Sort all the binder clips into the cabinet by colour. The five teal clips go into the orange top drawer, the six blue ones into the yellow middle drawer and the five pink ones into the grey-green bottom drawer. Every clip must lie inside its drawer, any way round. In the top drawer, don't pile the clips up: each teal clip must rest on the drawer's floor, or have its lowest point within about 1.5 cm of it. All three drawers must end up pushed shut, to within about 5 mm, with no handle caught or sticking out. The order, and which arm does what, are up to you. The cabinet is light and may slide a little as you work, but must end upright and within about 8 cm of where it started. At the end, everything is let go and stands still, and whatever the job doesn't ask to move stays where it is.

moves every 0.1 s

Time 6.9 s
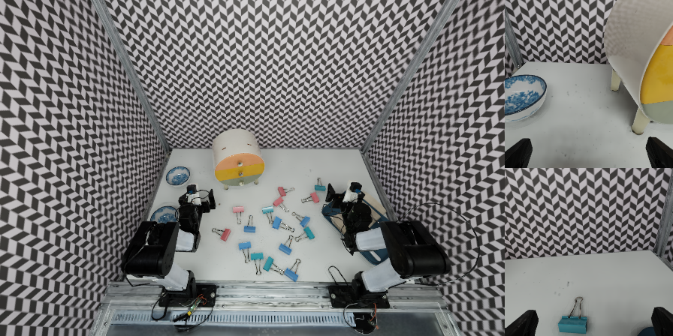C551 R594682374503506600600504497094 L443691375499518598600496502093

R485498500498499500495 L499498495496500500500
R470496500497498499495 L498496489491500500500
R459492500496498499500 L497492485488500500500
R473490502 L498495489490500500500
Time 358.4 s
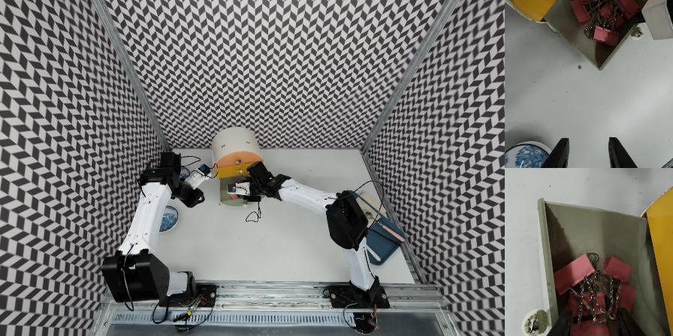C551 R486693372442573537499454589037 L451672352529591531577498436032

R503489487507526518500
R504497483504525518500
R505503480501524517500
R508506483501524517500
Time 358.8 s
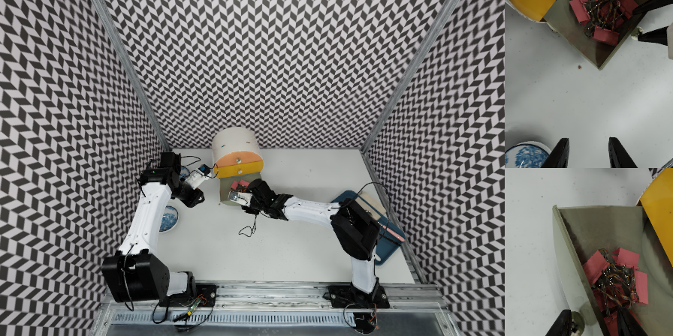C551 R487697364443564551523453585039 L451672352529591531577498436032

R509495493504526520500
R510489495504527521505
R510492491502526521505
R510497489500525520500
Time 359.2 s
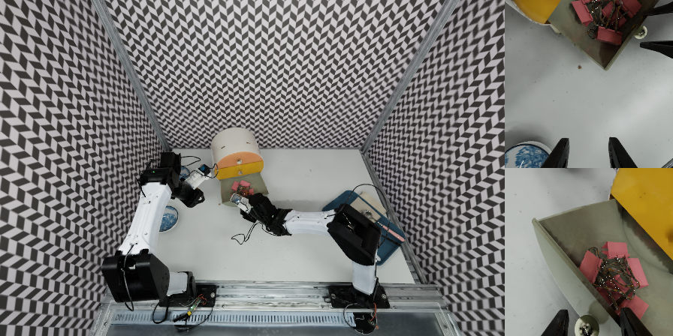C551 R488697361446552566550457575043 L451672352529591531577498436032

R512502489499525519500
R513504492498526518500
R510496500501527521500
R508495504502528522500
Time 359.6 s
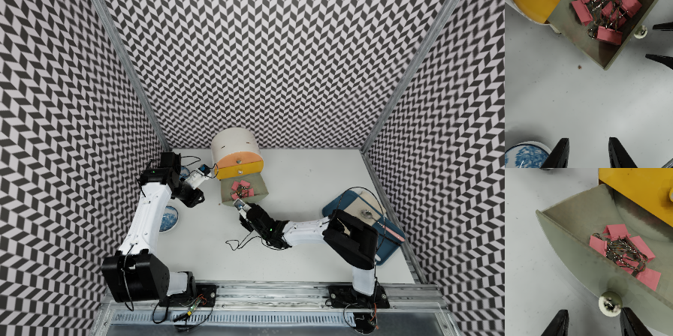C551 R490700356452548573567466566043 L451672352529591531577498436032

R509499504502528521500
R509500504502528520500
R510499505503528520500
R509496508504527522500
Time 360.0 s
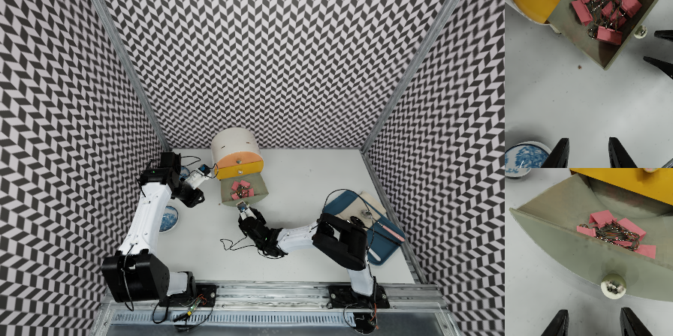C551 R491705354465542584586479547043 L451672352529591531577498436032

R506493510505527523500
R503489515506522520500
R502487516506517516500
R503487517505512512500
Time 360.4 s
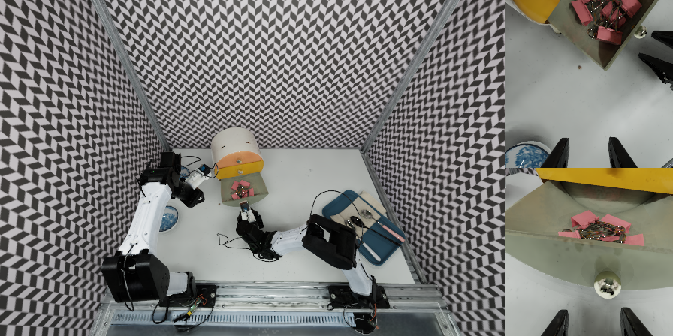C551 R491706356474536590594490531043 L451672352529591531577498436032

R503489517504510510500
R502491517504509508500
R502493517504508507500
R504493516504508506500
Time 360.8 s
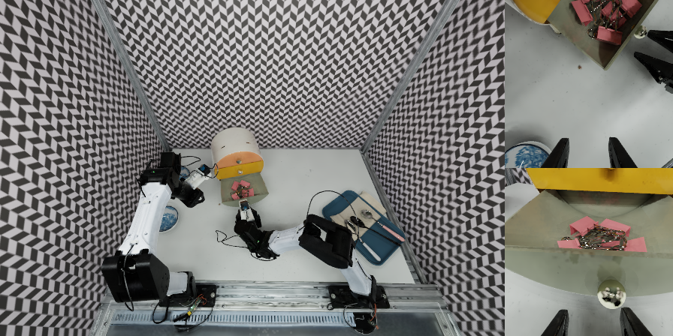C551 R490706358475534591596495528043 L451672352529591531577498436032

R505492514504507505500
R505491511504506505500
R504490510503505504500
R504491509503505504500
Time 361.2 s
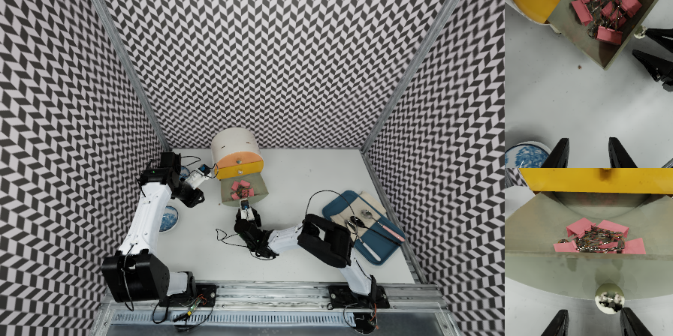C551 R490706359476533591596496526043 L451672352529591531577498436032

R505491509503505503500
R505491509503505503500
R505491509503505503500
R504491509503505503500
R504491509503505503500
R505492509503505503500
R505492509503504503500
R505492509503504502500
R505492509503504502500
R505493508503504502500
R504492508503504502500
R504492508503504502500
R504492508503504502500
R505492508503504502500
R505493508503504502500
R504493508503504502500
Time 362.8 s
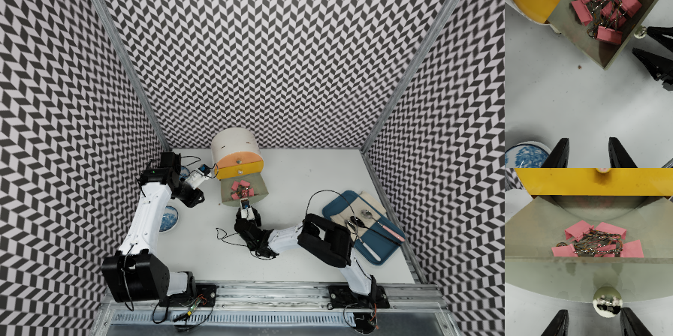C551 R491705360477532592597497525043 L451672352529591531577498436032

R504494507502504502500
R503494506502503502500
R503495506502503501500
R504495506502503501500
R504495506502503501500
R506495514502503501500
R508496522502502502500
R504496535502502502500
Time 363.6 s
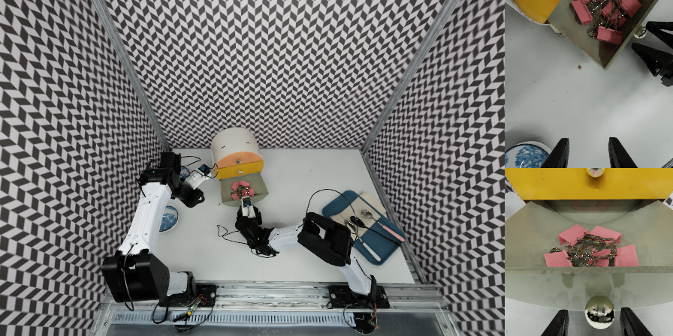C551 R492705363479531593597498523043 L451672352529591531577498436032

R497496543
R489495545
R488495545
R489496542
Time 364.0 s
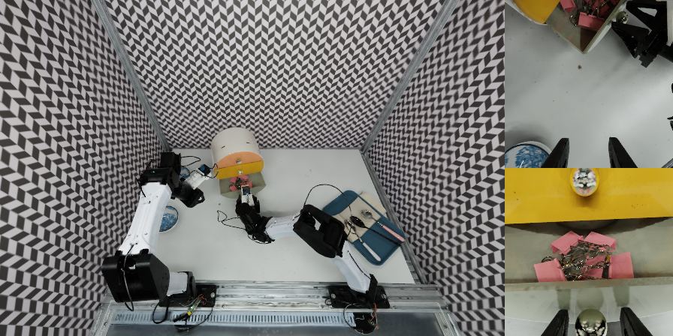C551 R490704377480530593598501521043 L451672352529591531577498436032

R490498540500497498500
R491501539500497497500
R491502539500498497500
R493502534500498497500
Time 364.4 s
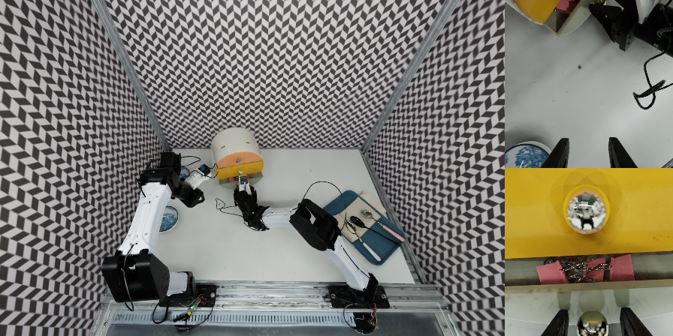C551 R487703390479529593598502521043 L451672352529591531577498436032

R494502528499498497500
R496503521499498497500
R497503518499498497500
R498503514500498497500
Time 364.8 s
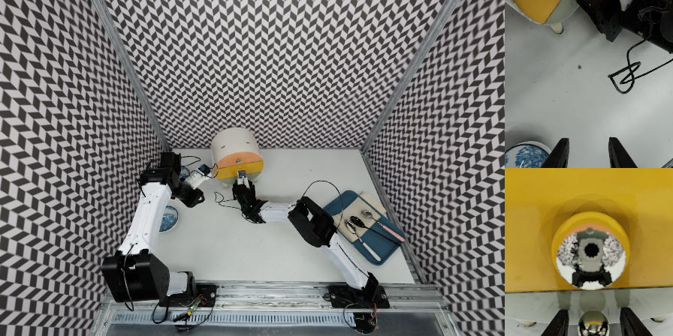C551 R485703396478529593598501522043 L451672352529591531577498436032

R499503511500499497500
R503503496
R508502482
R512498468
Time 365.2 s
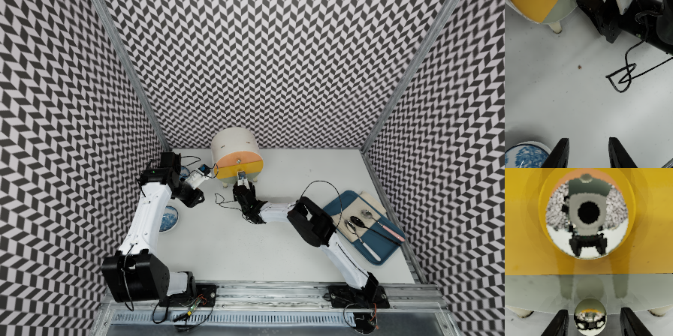C551 R485706396479531593597499523043 L451672352529591531577498436032

R513484460
R504463471505500504500
R501437471507501509500
R506427470507503509500
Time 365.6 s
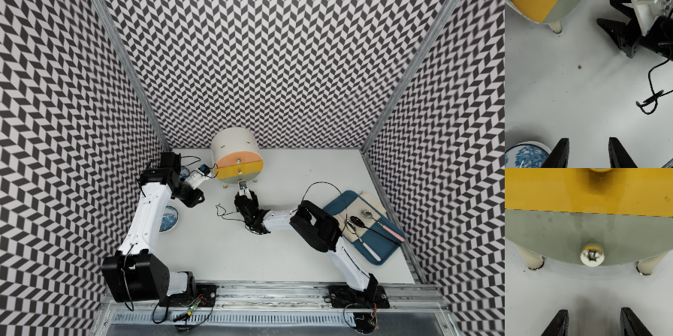C551 R489707382478535591596494526043 L451672352529591531577498436032

R513427461505504507500
R513428456504503505500
R511449469503503504500
R511472484502503501500
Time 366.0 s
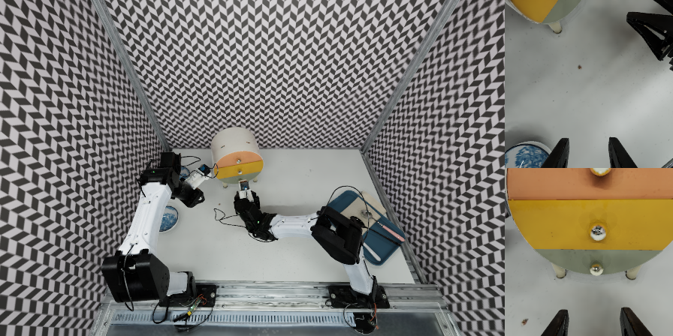C551 R489689371475530592596499526043 L451672352529591531577498436032

R511492497501504500500
R512502499499504498500
R511499501500503499500
R509497501500503499500
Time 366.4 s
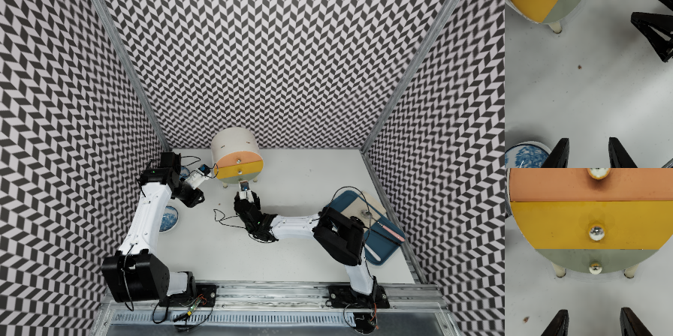C551 R489688369476530592597499525044 L451672352529591531577498436032

R508496501
R508496501
R508495502
R508494502501503501500
R508494502501503501500
R508494502
R508494501
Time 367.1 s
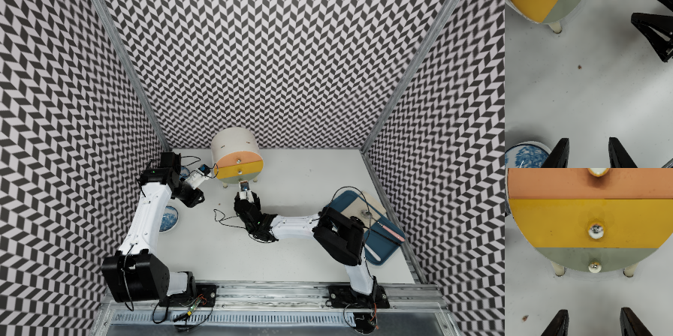C551 R490688369476531592597499525044 L451672352529591531577498436032

R507494501
R506495501
R506494501
R506494501
R506494501
R505494501
R505494500
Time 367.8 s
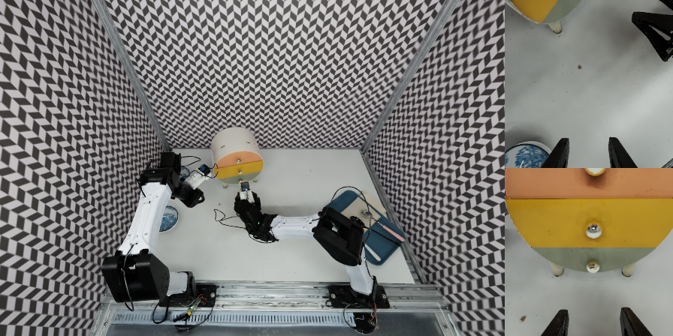C551 R490688369477531592597498524044 L451672352529591531577498436032

R505494501
R505494500
R504494500
R504493501
R504492501
R503492501
R503492501
R503492501
R503492501
R503492501
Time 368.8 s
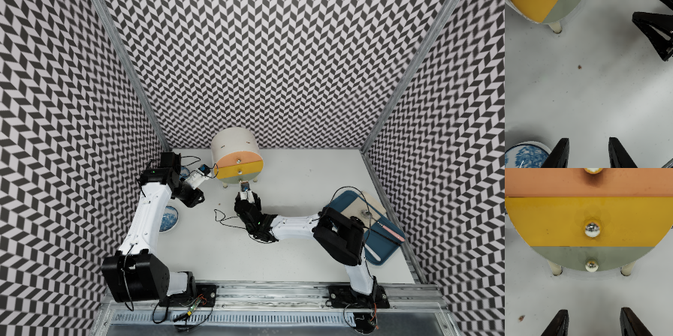C551 R491688369478531593597498524044 L451672352529591531577498436032

R503493501
R503493501
R503494501
R502496500
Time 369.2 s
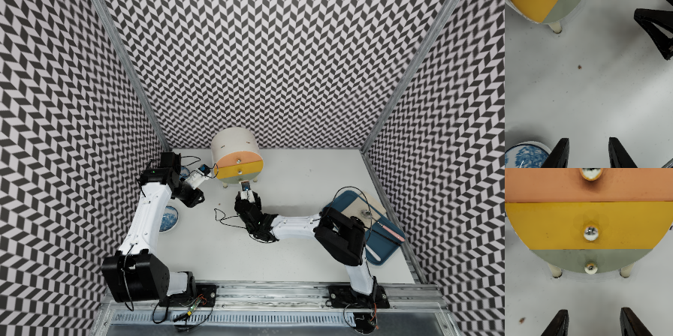C551 R491687369478530593597499523044 L451672352529591531577498436032

R502498500
R502498500
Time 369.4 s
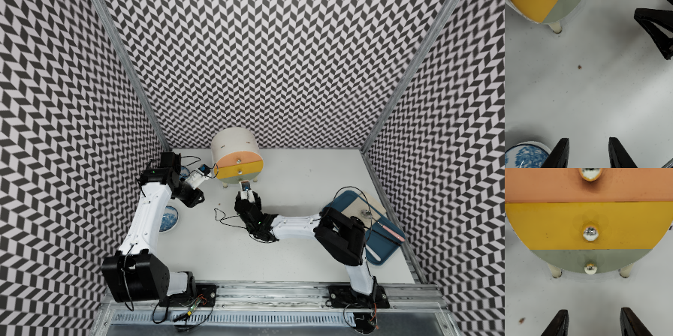C551 R491687369478530593597499523044 L451672352529591531577498436032

done
